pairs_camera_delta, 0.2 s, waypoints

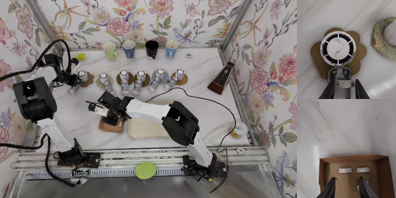R -215 99 881, -52 31 80, 18 -87 46, 37. L -420 -109 1003, 23 4 97, 92 33 -22, 28. Camera 878, 0 -50 -87

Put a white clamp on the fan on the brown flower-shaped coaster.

R: position x=-8 y=+6 z=+6 rotation rx=-2.0 ry=-3.4 rz=-1.6 grip=-1 | L: position x=-5 y=-11 z=+2 rotation rx=+3.2 ry=-0.4 rz=-0.3 grip=-27
